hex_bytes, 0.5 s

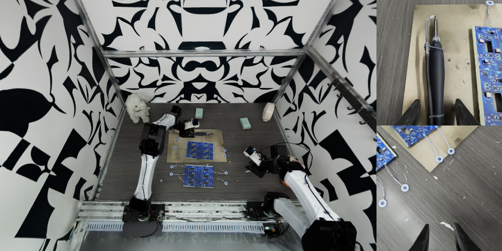R 327 809 339, -42 82 40, 69 0 72, 32. L 28 879 591, 72 69 -1, -2 0 -100, 42. Camera 900, 0 80 60, 100 0 0

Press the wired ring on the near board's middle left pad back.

800800800800800800A1690091C5C27FA7B57FD8A0
